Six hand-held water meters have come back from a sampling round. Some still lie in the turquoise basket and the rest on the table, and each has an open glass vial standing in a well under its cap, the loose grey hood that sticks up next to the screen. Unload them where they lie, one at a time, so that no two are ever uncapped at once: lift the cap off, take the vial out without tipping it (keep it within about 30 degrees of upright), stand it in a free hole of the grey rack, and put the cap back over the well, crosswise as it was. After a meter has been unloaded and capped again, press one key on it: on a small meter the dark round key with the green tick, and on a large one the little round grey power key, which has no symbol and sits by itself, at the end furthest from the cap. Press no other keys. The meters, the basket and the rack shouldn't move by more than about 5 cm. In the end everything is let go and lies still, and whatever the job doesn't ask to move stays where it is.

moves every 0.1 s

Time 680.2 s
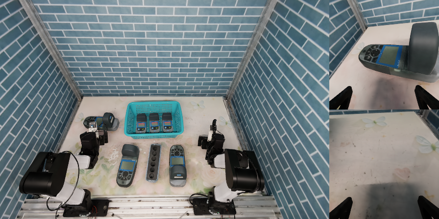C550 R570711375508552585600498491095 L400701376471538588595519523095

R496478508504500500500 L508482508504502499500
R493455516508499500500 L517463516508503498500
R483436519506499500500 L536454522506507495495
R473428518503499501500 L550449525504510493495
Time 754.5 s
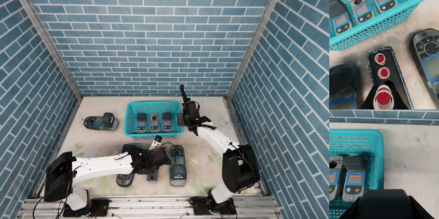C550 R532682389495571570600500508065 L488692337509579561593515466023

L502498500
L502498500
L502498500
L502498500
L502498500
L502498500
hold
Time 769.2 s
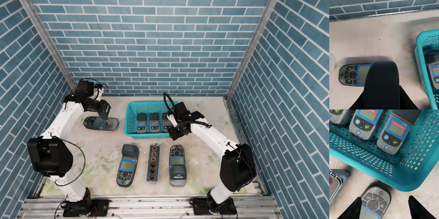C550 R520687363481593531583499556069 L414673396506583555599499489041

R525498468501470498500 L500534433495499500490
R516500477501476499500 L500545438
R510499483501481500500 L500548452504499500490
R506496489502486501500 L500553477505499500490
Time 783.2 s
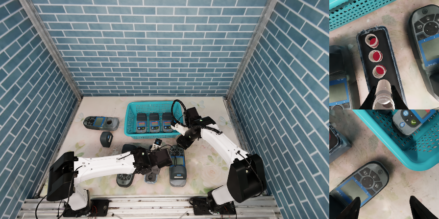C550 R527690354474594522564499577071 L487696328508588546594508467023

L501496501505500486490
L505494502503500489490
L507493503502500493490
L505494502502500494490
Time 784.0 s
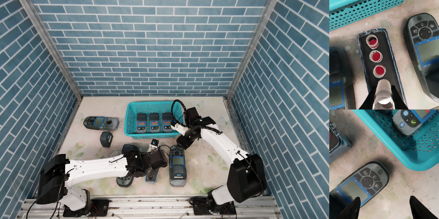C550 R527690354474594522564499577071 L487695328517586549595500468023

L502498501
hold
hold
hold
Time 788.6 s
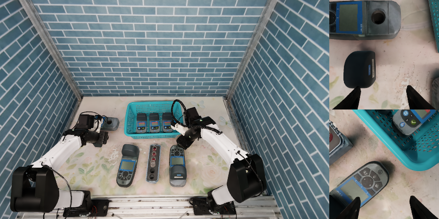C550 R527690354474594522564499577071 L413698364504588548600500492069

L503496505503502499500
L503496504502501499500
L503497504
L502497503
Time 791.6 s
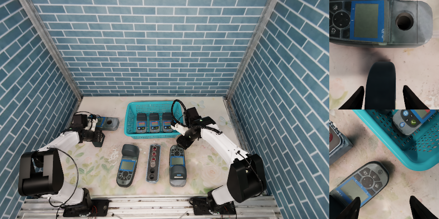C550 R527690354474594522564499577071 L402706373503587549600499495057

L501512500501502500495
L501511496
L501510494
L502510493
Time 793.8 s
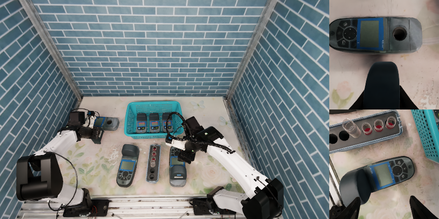C550 R522681330467593515526494596071 L402697375504584554600500493041

R497512445494475498500 L514474533498500500490
R499515460494481498500 L524480549497501500490
R499515469495486498500 L527479558497500499490
R499511479496490499500 L524473555
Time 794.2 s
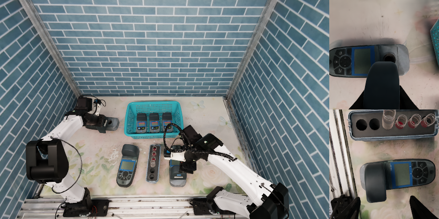C550 R521684320467594507510496599071 L408692389506585552599499489041

R499509483497492500500 L520472548502498500490
R499505488497495501500 L512499524498497500490
R499503490498496501500 L508527508495497500490
R499502492498497501500 L503536498494497501490
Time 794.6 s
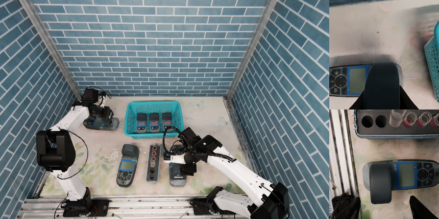C550 R521686318468595504505497600071 L413691401507586551599498489041

R499502492498497501500 L502531498497498501490
R499502493498497501500 L502517503
R499502493498497501500 L502507506503498500490
R499501493498497501500 L502501507504498500490
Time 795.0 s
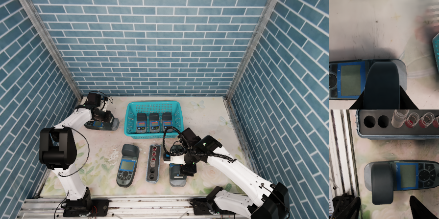C550 R521686317467594503504498600071 L413698400507587548599498490041

R500501495 L502501506503498500490
R500500497 L502501504
R501501498 L502500504
R501501498 L502500503
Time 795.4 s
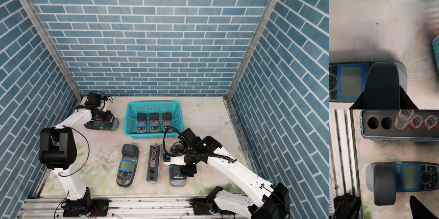C550 R520686316466594502502499600071 L413698400507587549599498490041

L502501502
L502501502
hold
hold
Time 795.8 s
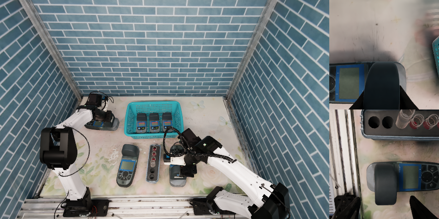C550 R521686316467594501502499600071 L414699401506586550600498491041

hold
hold
hold
hold
L500500499500501500524
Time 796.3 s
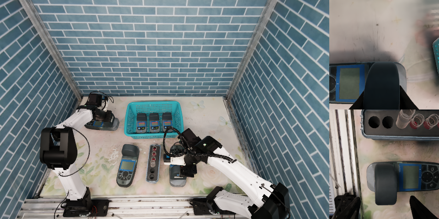C550 R521686316467594501502499600071 L414699401506586550600499491044

L500499499500501500524
L499472501505500500517
L498445502510500500500
L498430495510500500500
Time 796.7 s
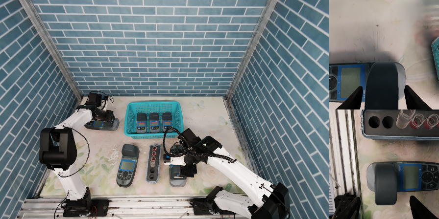C550 R521686316467594501502499600071 L414695401506585552600499491063

L497419489509500500500
L491431487506500500500
L486452485
L470492492494500501493
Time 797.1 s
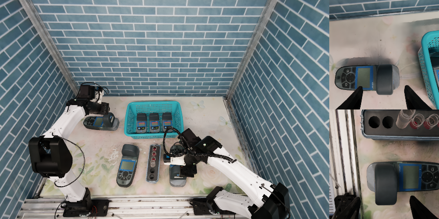C550 R521686316467594501502499600071 L412677400505581559600500492062

L456520500490501501493
L441532508491501502486
L435539511492503502486
L436533511495504501486
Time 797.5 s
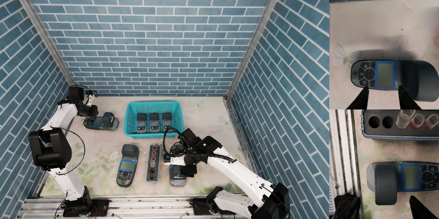C550 R521686316467594501502499600071 L392689401501587549600500496044

L438523515499506501486
L450516514500506501486
L462515512500506501486
L481518505499506500486
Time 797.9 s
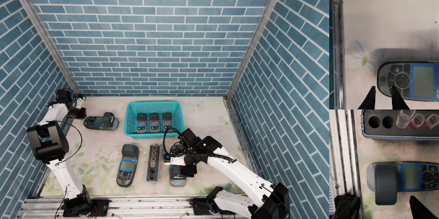C550 R521686316467594501502499600071 L374699404500589545600502496022

L494521500499506499486
L501515499500505498488
L503512499500504498491
L503508500500503498493
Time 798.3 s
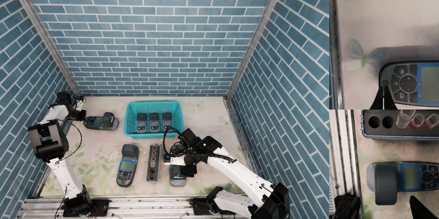C550 R521686316467594501502499600071 L373703404501589545600502493002

L502505500500502498500
L502504499
L503504499500502498500
L503504498500502498500
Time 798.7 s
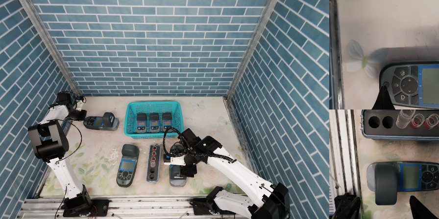C550 R521686316467594501502499600071 L373704404501589545600502493000

L503504498499502498500
L503502498
hold
hold
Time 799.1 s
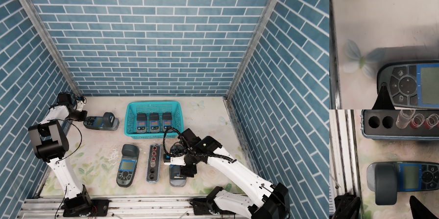C550 R521686316467594501502499600071 L374705404503589545600501491000

hold
hold
hold
hold
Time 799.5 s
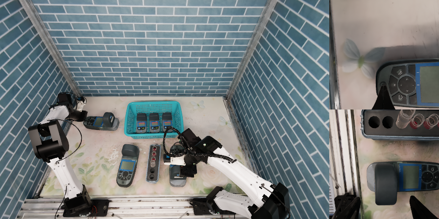C550 R521686316467594501502499600071 L374705404504589545600500491000

hold
R499506501 L498503501
R497511501 L498507501499500499500
R496521501 L498509501
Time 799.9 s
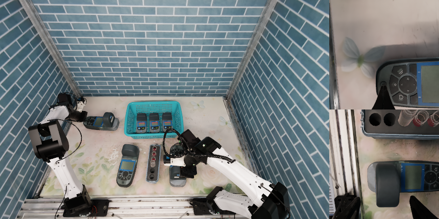C550 R521689315467595500502501600071 L374706403504590543600499491000

R495526504 L499510502498500499500
R495524506502501502493 L500506503
R494519508503501502493 L500504504
R494511508504501503486 L500503503500500500500
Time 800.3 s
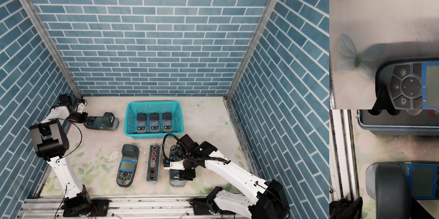C550 R521697315468595499502501600063 L374709403505591541600498491000

R494508508503501502490 L500504502
R496504506503501502494 L500504502
R496501506 L500504502
R497500505 L500504502
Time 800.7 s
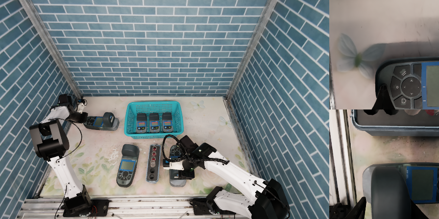C550 R520699315467594501503500600055 L374709403505591541600498491000

R498499504 L500504502
R498499503 L500504502
R498499503 L500504501
R499499503 L500504501
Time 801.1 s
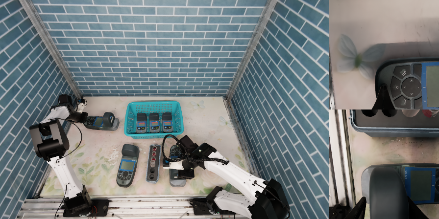C550 R520698316466594502503499600055 L374709403505591542600498491000

R499500502 L500504500
L500504500
L500504499
L500504498
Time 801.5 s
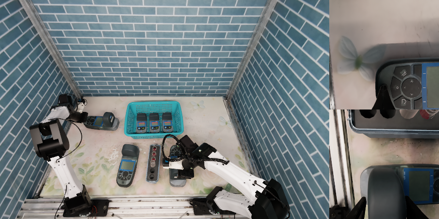C550 R519698316466594502503498600055 L374709404505590543600498491000

L500504498
L500504498
R501500499499500499493 L499487505500500501500
R501500500499500499493 L498470512502500502500
R501499500499500499486 L507447502504501503506
R500499500500500500486 L517425489507503503506
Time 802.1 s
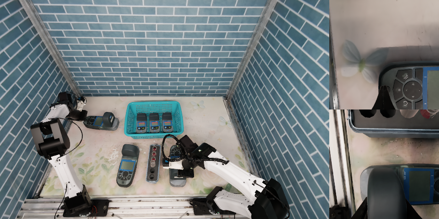C550 R519699316466594502503499600043 L373707405505591541600499491001

R499486501501500501486 L539426473507507502508
R498473503503500503486 L555430464508511502506
R497460503503500502493 L569445455506514501507
R498453502501500501493 L574458454505515500506
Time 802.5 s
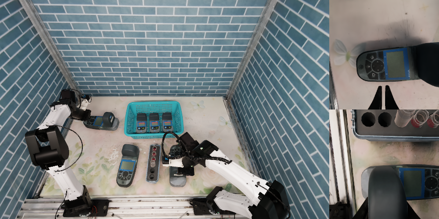C550 R519691318465593505503496600041 L390692395509590543598500480008

R501445501500501500493 L574465454505516499509
R503441500499501500490 L573466454506515499505
R507457512499507499490 L573466455507515498508
R511475523498511499490 L573468454507514498505
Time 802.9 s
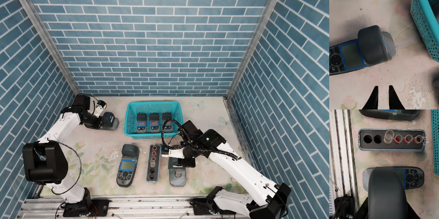C550 R517674322462592509506493600041 L415688381518589541592500461019

R515493541496519498490 L572472454507513497508
R515496557497524499490 L570476453506512497505
R512493569499527501490 L569478453506512497508
R511491575502529502490 L568479454506511497505
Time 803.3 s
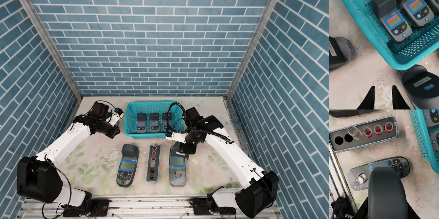C550 R523674339468594512531498595041 L441685365527589538583499444028

R510489577503530503490 L567481455506510496507
R510489578504530503490 L566482456506509496505
R509491569503527503490 L566489460504509496507
R509495559502525502490 L568494463503509497505
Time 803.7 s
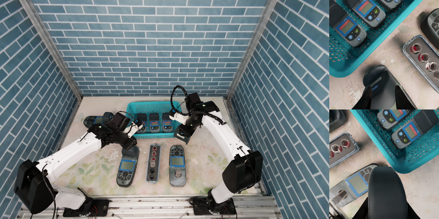C550 R526673361473594520557499582041 L465685350534589532571499430037

R507498542501519501490 L571490466505508495506
R506498531501515501490 L575484468507508493500
R505498521502511501490 L577478469508508490500
R505498516502508501490 L579476470509508488500
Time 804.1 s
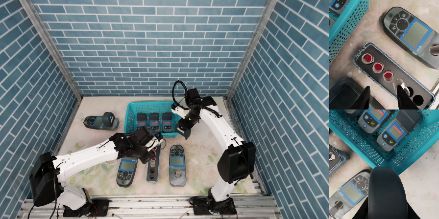C550 R527675368476595522567500574041 L489689335538589526558498419041

R504497512502505501490 L577483469507508489500
R502496511503504501490 L575488467506508490500
R501495510503503501490 L566490472505507490500
R501494509503502501490 L557489476504506490500
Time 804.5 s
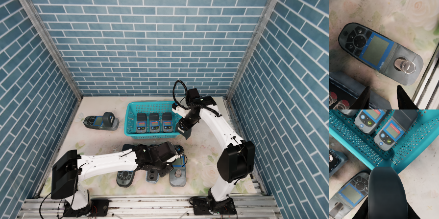C550 R528675369477595522570500572041 L511695322542588521546499411041

R501494509503501501490 L541487485504503491500
R501494509503501501490 L531485490504502492500
R501496507503501501490 L521483495503501493500
R500498504 L515485497503500494500
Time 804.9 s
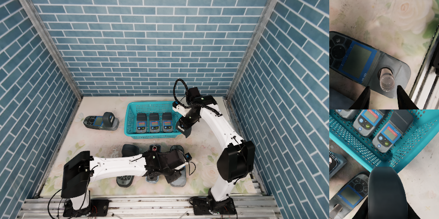C550 R528674371477594524570499571041 L518699317543588519542499409041

R500499502 L511482500503499494500
L510478501503499493500
L509475502503499492500
L509475503503499492500
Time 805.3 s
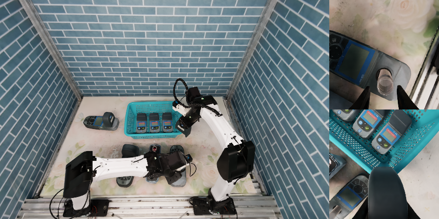C550 R528674371476594525570499571041 L519700316543588519542500409041

L509475503503499492500
L508476502502499493500
L507477502502499493500
L506478501502499494500
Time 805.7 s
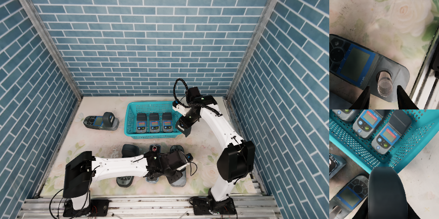C550 R528674372476594525570499571041 L520698317545587521543499410041

L504482501502499495500
L502488501501500497500
L500495501
L499501500
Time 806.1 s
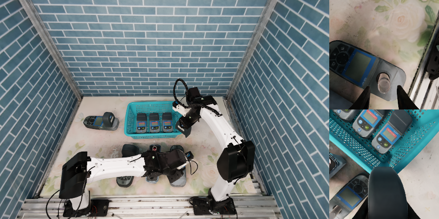C550 R528674371476594524570499571041 L521693317548585522543499410041

L499502500
L499502500
L499502500
L499502500
L499502500
L499502500
L499502499
L499502499
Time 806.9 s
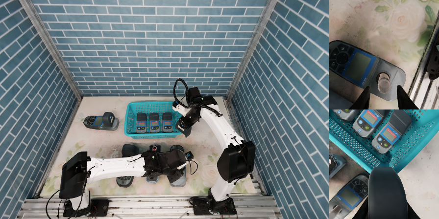C550 R528674371476594525570499571041 L521693317548585522543499410041

L499502499
L499502500
L501508501
L503514503
L503524503
L503534503
L501538502
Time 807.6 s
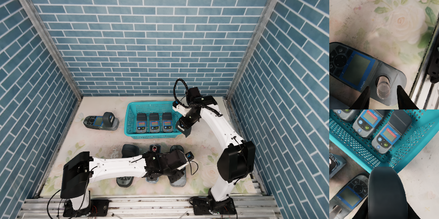C550 R528674371476594525570499571041 L522697317549584522543499410041

L499537501
L500527502500499501495
L500521502500499501495
L500518502
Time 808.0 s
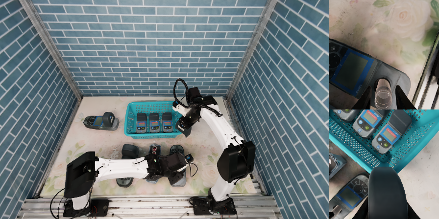C550 R528674371476594525570499571041 L522701318549584522543499410037

L498517501
L497517500
L496516500
L496516500
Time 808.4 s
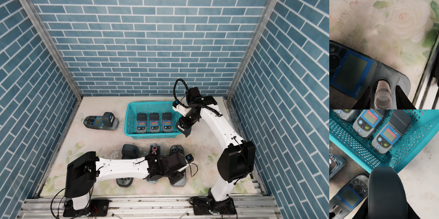C550 R528674371476594525570499571041 L523702318550584523543499410037

L496517500
L496515500
L497509500
L499502501
